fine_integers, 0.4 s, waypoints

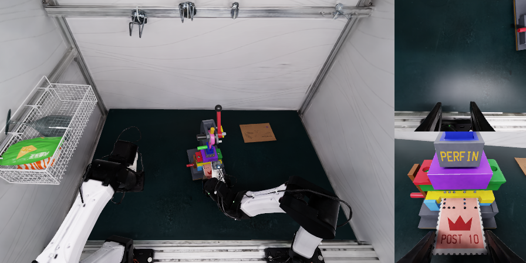R 302 -23 62, 85 17 -50, 19 -98 -1, 66. L 215 272 180, 34 0 -94, 1 -100 0, 40. Camera -121 56 877, 64 -1 -77, -1 -100 1
30163,-2346,6208,-26202,-2416,-15142,6574,21452,27218,18020,30952,174,5344,3999

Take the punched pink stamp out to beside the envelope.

28322,-2827,6216,-26360,-2439,-15146,6344,21441,27216,18014,30965,173,5323,4002
